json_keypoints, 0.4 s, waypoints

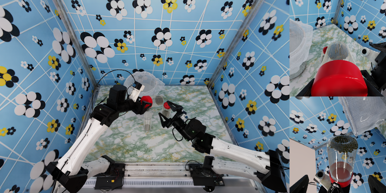R 243 -30 335, 80 59 6, -22 39 -89, 92. L 265 74 368, 49 -76 -43, -72 -63 29, 69. Camera -118 77 881, 64 0 -77, 0 -100 0
{"right": {"points": [146.3, -101.2, 328.3, 255.2, -52.0, 385.6, 230.2, -8.1, 285.2]}, "left": {"points": [207.0, 165.4, 419.7, 233.3, 46.3, 380.9, 297.2, 102.1, 354.8]}}

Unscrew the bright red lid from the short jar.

{"right": {"points": [189.8, -65.7, 323.6, 298.6, -15.4, 380.2, 273.2, 27.2, 279.3]}, "left": {"points": [206.6, 165.9, 421.0, 247.9, 59.7, 376.2, 282.3, 89.9, 362.1]}}
